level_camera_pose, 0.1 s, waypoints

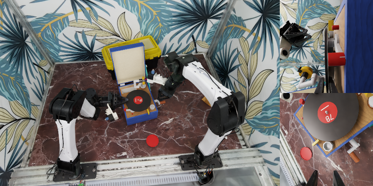R 92 694 429, -42 90 -12, 42 31 86, 26. L -88 772 457, 100 -2 3, 2 100 4, 10. Camera 882, -1 84 55, 100 1 0
R523673357458590488542531586026 L478693364600498503502600504010

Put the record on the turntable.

R526679362451586482515528595036 L474693364600498504502600501009
